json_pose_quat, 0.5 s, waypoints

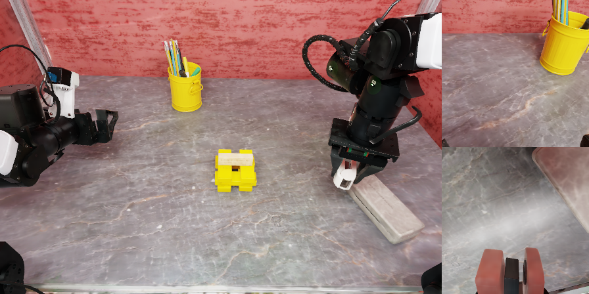R 222 -220 118, -1 1 -100, -35 -94 0, 32. L 380 285 117, 93 -22 -30, -20 -97 11, 90. Camera -123 14 495, 73 -1 -68, 0 -100 2
{"right": {"position": [0.222, -0.220, 0.118], "rotation": [0.002, -0.984, 0.178, 0.007], "gripper": 0.032}, "left": {"position": [0.380, 0.285, 0.117], "rotation": [0.103, 0.805, -0.048, 0.583], "gripper": 0.090}}

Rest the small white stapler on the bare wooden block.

{"right": {"position": [0.288, -0.067, 0.126], "rotation": [0.001, -0.999, 0.047, 0.003], "gripper": 0.027}, "left": {"rotation": [0.103, 0.804, -0.048, 0.584]}}
